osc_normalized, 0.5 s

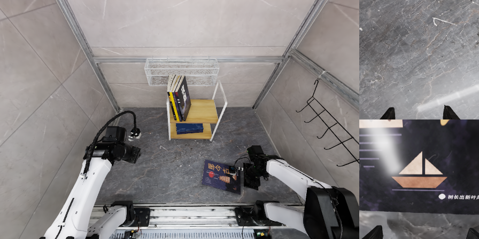R 170 -309 24, 1 -1 -100, 96 -27 1, 79. L 245 286 192, 40 -13 -91, -33 -94 -1, 49. Camera -50 65 801, 65 0 -76, 0 -100 0

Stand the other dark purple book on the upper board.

[0.059, 0.177, -0.010, 0.005, 0.005, 0.032, -0.71, 0.048, -0.336, -0.144, 0.026, 0.118, 0.060, -0.37]
